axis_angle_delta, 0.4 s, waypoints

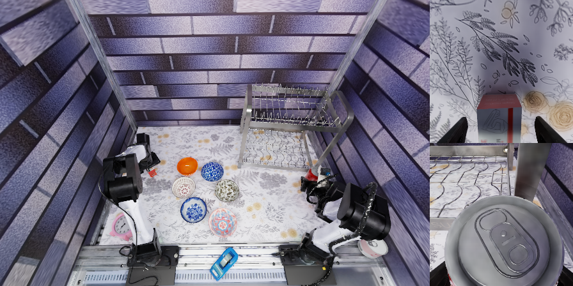R 314 -428 59, 91 -8 -41, -9 -100 -2, 94. L 417 416 29, 26 20 -95, 61 -79 0, 71. Camera -130 56 884, 64 0 -77, -1 -100 -1

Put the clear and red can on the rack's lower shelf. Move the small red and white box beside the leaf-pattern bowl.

right position: 0.6 -0.4 0.5; rotation: -0.20 -0.81 -0.54 1.6
left position: -0.3 0.0 -0.4; rotation: 0.01 0.87 -0.49 1.1; gripper: 7.0
